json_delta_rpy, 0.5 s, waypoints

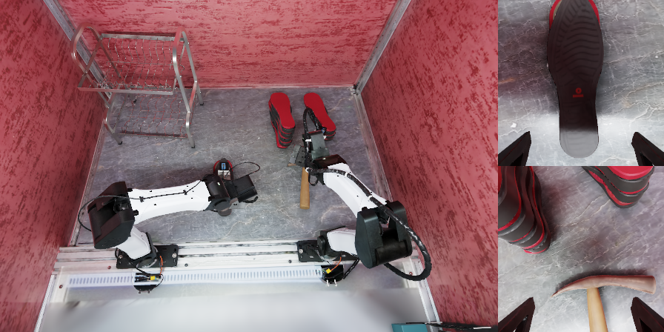R 323 -268 103, 60 -8 -80, -28 -95 -11, 94. L 180 42 85, 40 3 -91, -2 -100 -4, 94. Camera -148 -24 955, 46 -2 -89, -4 -100 1

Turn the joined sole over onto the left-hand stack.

{"right": {"position": {"x": -1.5, "y": 74.5, "z": 72.0}, "rotation": {"roll": 43.3, "pitch": -5.8, "yaw": -9.7}, "grip": 1.00}, "left": {"position": {"x": -17.2, "y": 3.9, "z": -32.3}, "rotation": {"roll": -2.1, "pitch": -2.0, "yaw": 1.7}, "grip": 1.00}}
